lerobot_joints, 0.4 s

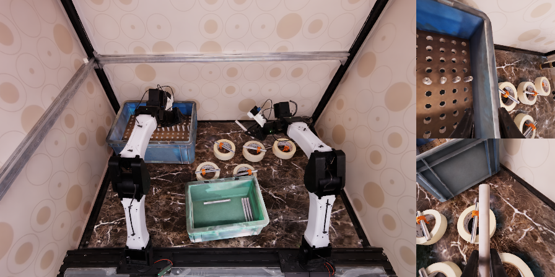R joints 7 123 107 -38 -44 -32, 515 -131 170, 34 74 -58, 83 -52 -17, 11. L joints -5 121 120 -47 25 -17, 547 191 225, 57 -47 -68, -11 -86 50, 31. Camera -126 66 886, 64 0 -77, -1 -100 0
{"right_j1.pos": 6.6, "right_j2.pos": 122.8, "right_j3.pos": 106.6, "right_j4.pos": -37.6, "right_j5.pos": -44.4, "right_j6.pos": -31.7, "right_grip.pos": 12, "left_j1.pos": -4.5, "left_j2.pos": 121.2, "left_j3.pos": 120.0, "left_j4.pos": -46.9, "left_j5.pos": 25.0, "left_j6.pos": -17.4, "left_grip.pos": 34}

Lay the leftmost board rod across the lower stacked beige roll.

{"right_j1.pos": 2.0, "right_j2.pos": 121.9, "right_j3.pos": 105.3, "right_j4.pos": -43.6, "right_j5.pos": -39.9, "right_j6.pos": -37.2, "right_grip.pos": 0, "left_j1.pos": -0.4, "left_j2.pos": 119.7, "left_j3.pos": 115.4, "left_j4.pos": -43.7, "left_j5.pos": 17.1, "left_j6.pos": -8.3, "left_grip.pos": 34}
